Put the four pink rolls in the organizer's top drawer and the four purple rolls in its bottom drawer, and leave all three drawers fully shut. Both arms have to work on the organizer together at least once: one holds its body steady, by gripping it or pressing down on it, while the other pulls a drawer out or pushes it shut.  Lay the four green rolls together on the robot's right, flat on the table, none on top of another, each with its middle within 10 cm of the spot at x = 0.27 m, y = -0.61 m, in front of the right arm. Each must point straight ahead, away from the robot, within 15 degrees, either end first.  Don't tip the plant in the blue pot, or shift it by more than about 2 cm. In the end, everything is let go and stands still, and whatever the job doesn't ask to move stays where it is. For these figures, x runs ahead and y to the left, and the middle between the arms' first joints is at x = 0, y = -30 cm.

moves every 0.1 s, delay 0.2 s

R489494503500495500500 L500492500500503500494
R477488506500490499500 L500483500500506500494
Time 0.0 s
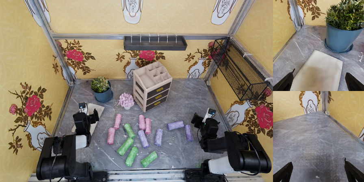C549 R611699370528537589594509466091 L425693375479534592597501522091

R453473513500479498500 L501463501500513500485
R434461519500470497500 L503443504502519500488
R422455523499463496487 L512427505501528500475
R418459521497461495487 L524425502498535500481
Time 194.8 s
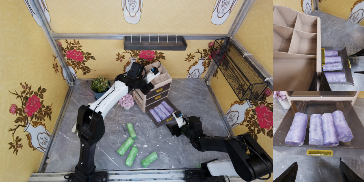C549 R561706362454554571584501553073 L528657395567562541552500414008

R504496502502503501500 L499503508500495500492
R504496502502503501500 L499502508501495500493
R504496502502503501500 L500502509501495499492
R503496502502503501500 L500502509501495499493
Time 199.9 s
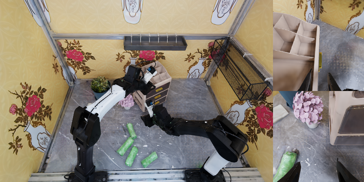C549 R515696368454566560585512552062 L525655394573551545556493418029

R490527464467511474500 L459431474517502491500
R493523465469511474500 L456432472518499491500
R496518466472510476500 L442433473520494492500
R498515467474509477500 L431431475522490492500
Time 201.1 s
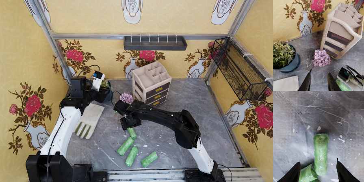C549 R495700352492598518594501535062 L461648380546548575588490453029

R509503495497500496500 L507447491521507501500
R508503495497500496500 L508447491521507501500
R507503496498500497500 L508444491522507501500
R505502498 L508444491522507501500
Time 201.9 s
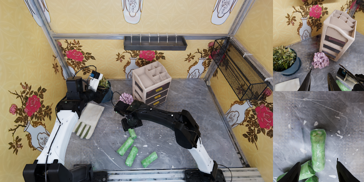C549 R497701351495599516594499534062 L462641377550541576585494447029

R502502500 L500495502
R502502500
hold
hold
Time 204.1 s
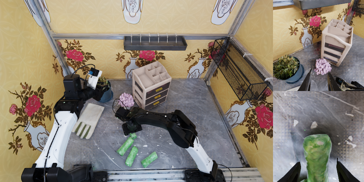C549 R497716351496599515594498535043 L462635378551534579584500446029

R500501500500500500470
R500501500500500500471
R500501500500500500471
R500501500500500500471
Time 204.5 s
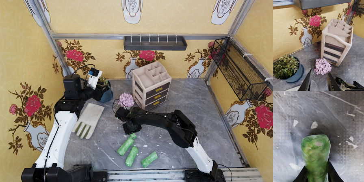C549 R497716351496599515594499535029 L462635378551535579584500446029

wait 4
R501482498
R501464496
R517449494500501500490
R531435494501503501490
R551436494501504503490
R566443495501506502490
R578456499501507501490
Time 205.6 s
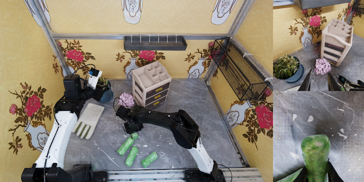C549 R502708349497599514594498534029 L462635378551535579584500446029

R580465499500507501490
R582470501500507501490
R584471504501507502490
R586476509502508502490
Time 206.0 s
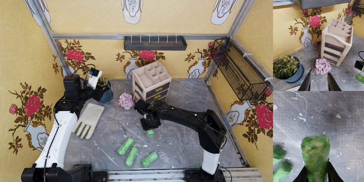C549 R527697348499599513597497526029 L462635378551535579584500446029

R587481511502508501490
R585489515502506501490
R583494518502505501490
R580502525502503501490
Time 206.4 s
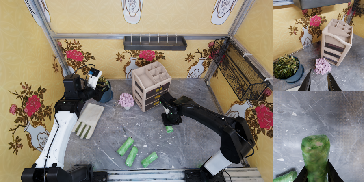C549 R556692352500599513599498512029 L462635378551535579584500446029

R575506532503501502490
R568510537505499502490
R563515539504498501490
R542519532505496501490
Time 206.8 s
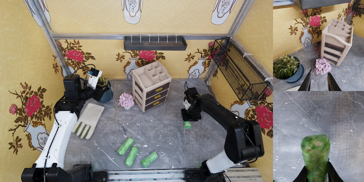C549 R585695360502599512600498499029 L462635378551535579584500446029

R525518528506495501490
R508519521508495501490
R500525514506496502490
R499528508504498501490
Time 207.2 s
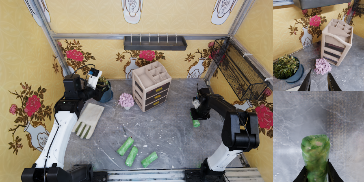C549 R600705367502599511600498498029 L462635378551535579584500446029

R499524508504499501490
R499511510505499501490
R499501511506499501490
R499496510505500501490
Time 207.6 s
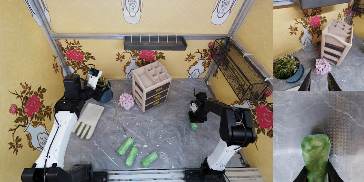C549 R600715367501599511600498501029 L462635378551535579584500446029

R499497506503500501490
R499498503
R499498502
R499498501501500501521
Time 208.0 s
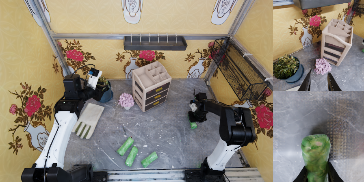C549 R600716369501599514600498501029 L462635378551535579584500446029

R499498501501500501521
R500498500501500501518
R500498500
R501498500
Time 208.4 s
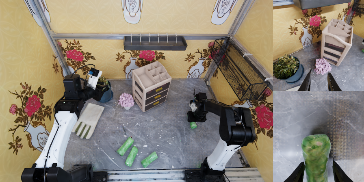C549 R599716370501599515600499502049 L462635378551535579584500446029

R501497501
R501480499
R501463498
R488450488501489499512
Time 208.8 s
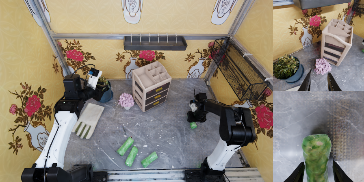C549 R599716370500599515600500502049 L462635378551535579584500446029

R476444481501479499512
R457455464499464499507
R442468452496452499500
R437480445495445499500
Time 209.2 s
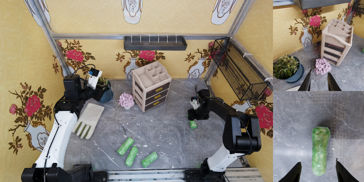C549 R596703367499598519599498512060 L462635378551535579584500446029

R438489440493443498500
R443494443494443498500
R446495447495443498500
R449498448496443499500
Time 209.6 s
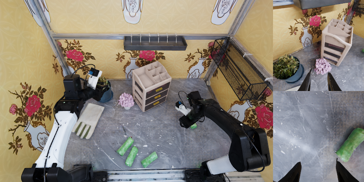C549 R577694354491598516578497563060 L462635378551535579584500446029

R449499449496443499500
R449502448497445499500
R448504449497446499500
R445509447497450500500
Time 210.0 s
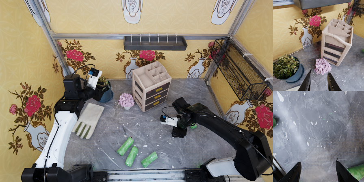C549 R556694338485599506521498598060 L462635378551535579584500446029

R442514446497454499500
R442516450497459500500
R442514456499463501500
R453507471500474503500
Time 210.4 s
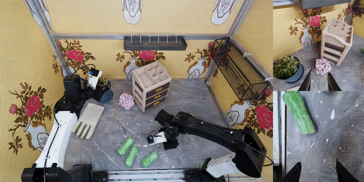C549 R538698321487599494468501595060 L462635378551535579584500446029

R463503481500481504500
R478499491500490503500
R488498496500495502500
R492498498
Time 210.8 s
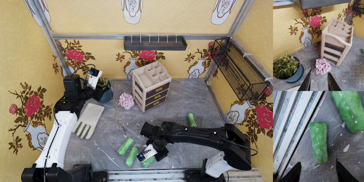C549 R527701313488599492447501585060 L462635378551535579584500446029

R494498497
R494498497
R495498497
R496498497
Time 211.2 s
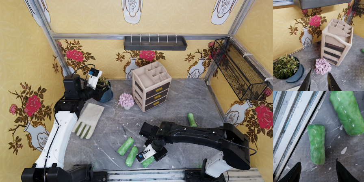C549 R526701314486599492446499584060 L462635378551535579584500446029

R498499498
hold
hold
hold
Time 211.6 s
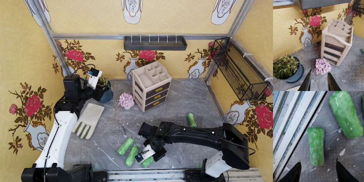C549 R524701313485599492445499583060 L462635378551535579584500446029

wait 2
R500512496499498500500
R499523493500496500500
R499533493500497499500
R500538494
R498534498
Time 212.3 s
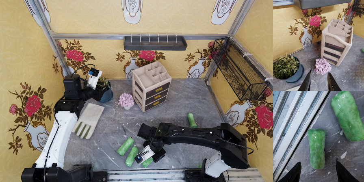C549 R524703312486599491443500582060 L462635378551535579584500446029

R497529500
R497519501
R498511502
R500507501
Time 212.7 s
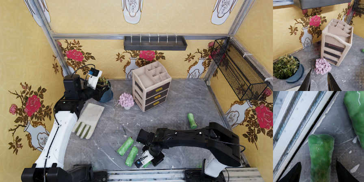C549 R524713310488599490441501581060 L462635378551535579584500446029

R502506501
R504507500
R505507499
R505506499499501499460
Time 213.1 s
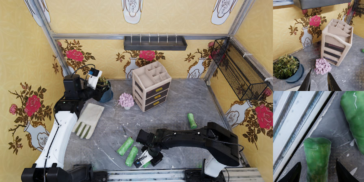C549 R522714311486599491441499581060 L462635378551535579584500446029

R504505500500501499460
R504505500500501499460
R504504500500501499470
R504504500500501499470
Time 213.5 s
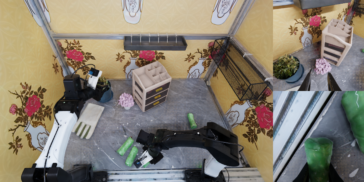C549 R522715311486599491441499581030 L462635378551535579584500446029

R504503500499501499470
R504503500
R504502499
R503502498
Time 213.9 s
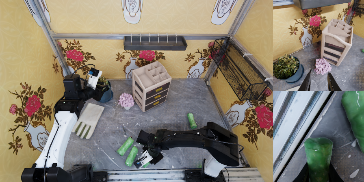C549 R522715311485598491441499581030 L462635378551535579584500446029

R503502498
R503502499
R503501499
R503502499
R503502498
R503502498
R503502499
R503502499
R503502499
R503502498
R505485499
R506468501
R514455510500508499490
R518445522501517500490
R527453537502532502490
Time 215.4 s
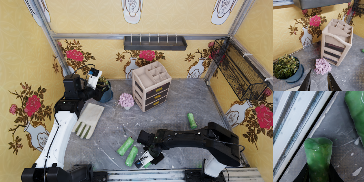C549 R525713310488599490443502582030 L462635378551535579584500446029

R536467546503544501490
R544481550502551499490
R547489549502554497490
R544489548502555498490
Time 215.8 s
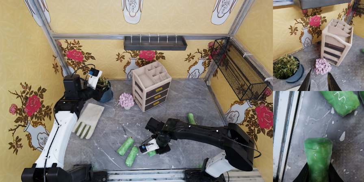C549 R534703321484599494473501596030 L462635378551535579584500446029

R541488548504556499490
R539487548505556500490
R539487548505556500490
R540487549506557500490
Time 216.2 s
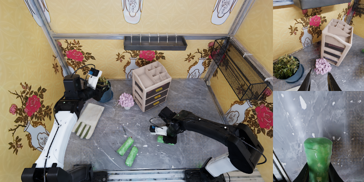C549 R550703334488599501530503595030 L462635378551535579584500446029

R540486551506557500490
R545486561507556500490
R550485571508554500490
R551484574509550499490
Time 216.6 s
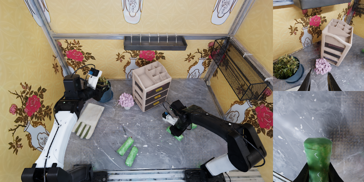C549 R564703345492600505578503562029 L462635378551535579584500446029

R549484571510546499490
R533495553510532499490
R520507537509520499490
R509517523507510498490
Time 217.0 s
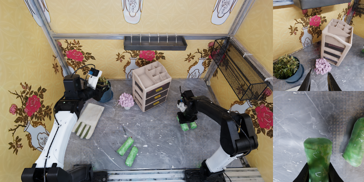C549 R579703362497600509599501515029 L462635378551535579584500446029

R504524518507505498490
R504523516507503498490
R503518518508501498490
R503506521509501498490
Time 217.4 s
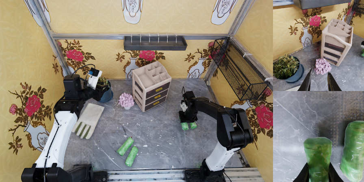C549 R582712365499600508600501502029 L462635378551535579584500446029

R503502518507501498490
R504501512505501498490
R504501509503500498490
R504501508503500498490
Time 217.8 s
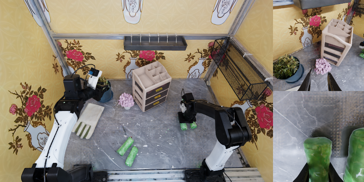C549 R582715367498599513600502502029 L462635378551535579584500446029

R504501507502500497490
R503501506502500497521
R503501504501500498521
R503501504501500498518
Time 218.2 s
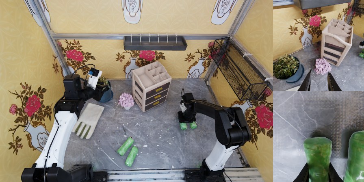C549 R582715368498599515600502502030 L462635378551535579584500446029

R501496504
R499493504
R499493504
R499476502
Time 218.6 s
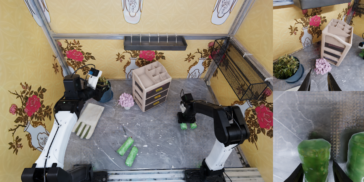C549 R583717368501599514600499501049 L462635378551535579584500446029

R499459500
R484450494501488501512
R469450488501477500512
R449469475498461499507
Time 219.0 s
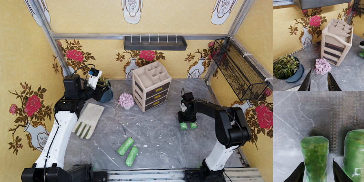C549 R583712368501599515600499502051 L462635378551535579584500446029

R437486465495450498500
R433495463494445498500
R432495465494443499500
R434494469495442500500
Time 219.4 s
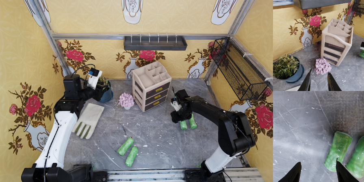C549 R566703362497599515589496545060 L462635378551535579584500446029

R435495472496442501500
R437499471496441501500
R439500469495441501500
R439499469495440501500
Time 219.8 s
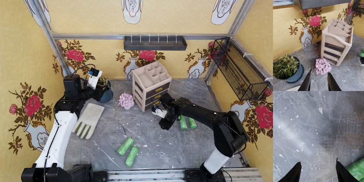C549 R548701356491599510555496584060 L462635378551535579584500446029

R439498469495440501500
R435499466495441501500
R432499462495443501500
R429500459494446501500
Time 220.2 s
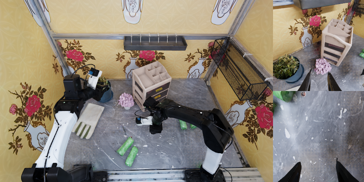C549 R527701350488599504498496600060 L462635378551535579584500446029

R428500457493448501500
R439501460493456500500
R451501464493462499500
R473502471493473497500
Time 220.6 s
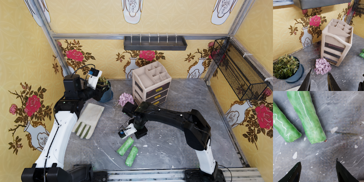C549 R500700341485599497446494584060 L462635378551535579584500446029

R486502477493481497500
R499503482493489496500
R504503486493494496500
R504503487494496497500
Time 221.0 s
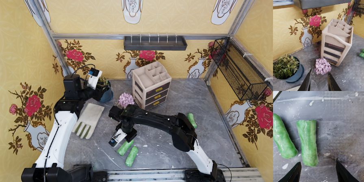C549 R487700336486599493425494565060 L462635378551535579584500446029

R503503488494497497500
R502503488494498498500
R502503489494498498500
R501503490495498498500
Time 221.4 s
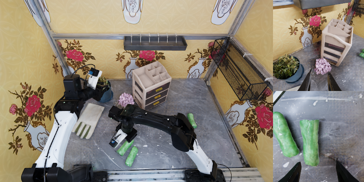C549 R488700336487599492423495564060 L462635378551535579584500446030

R500502492496499499500
R500501495
hold
hold
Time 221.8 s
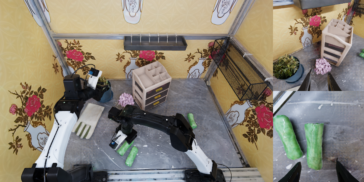C549 R488701333489599487422499563060 L462635378551535579584500446030

hold
hold
R503505498
R505511495
R505516494
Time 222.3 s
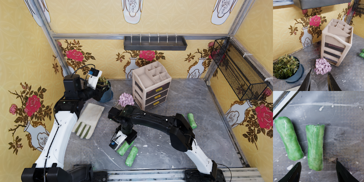C549 R488701332489598486422500563060 L462635378551535579584500446030

R500514495
R494509499503500504500
R492508501503501505500
R492509501503501505500
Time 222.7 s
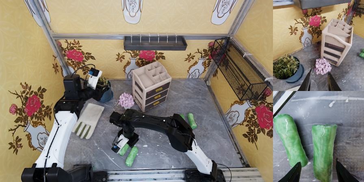C549 R491709330494599484422505562060 L462635378551535579584500446030

R494513501503501504500
R494513500502501503500
R494512501502501503500
R495509502502501503500
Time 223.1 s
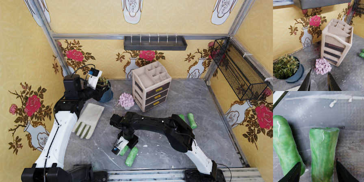C549 R490713329492599485421503562060 L462635378551535579584500446030

R497508501
R498506501
R498504501
R499505500
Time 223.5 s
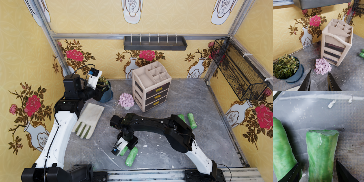C549 R489715330490599486421500562060 L462635378551535579584500446030

R500505500
R500504499500501500460
R500502500500501500460
R499501501501501500460
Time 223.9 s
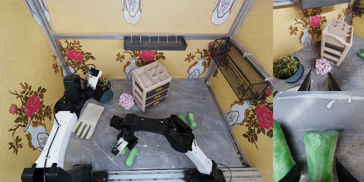C549 R489716330489598486421500562051 L462635378551535579584500446030

R500501500500501500468
R500501500500500499468
R501501500500500499468
hold
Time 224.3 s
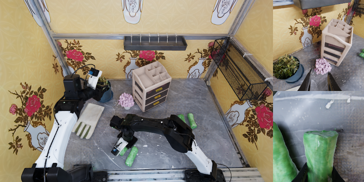C549 R489716330489598487422499563032 L462635378551535579584500446030

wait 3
R502481502
R503462504
R505434505
R508413506
R526422505501515500490
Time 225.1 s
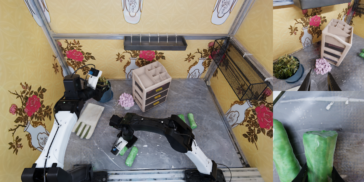C549 R488712330490599486422501563032 L462635378551535579584500446030

R544438504501530499490
R562461505500541497490
R563475509502545498490
R561487513503548501490
